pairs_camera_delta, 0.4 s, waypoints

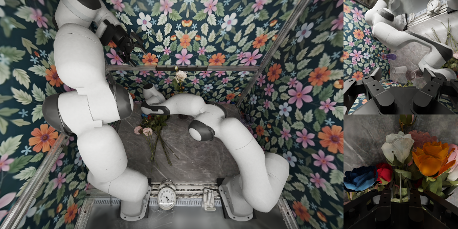R -159 5 1067, -1 59 81, 97 -18 14, 26. L -158 -272 602, 64 67 37, -74 41 54, 85. Camera 916, 0 -61 -79

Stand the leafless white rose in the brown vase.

R: position x=-3 y=-4 z=+4 rotation rx=+1.6 ry=-0.5 rz=+0.4 grip=+1 | L: position x=+0 y=+0 z=+0 rotation rx=+0.0 ry=+0.0 rz=-0.1
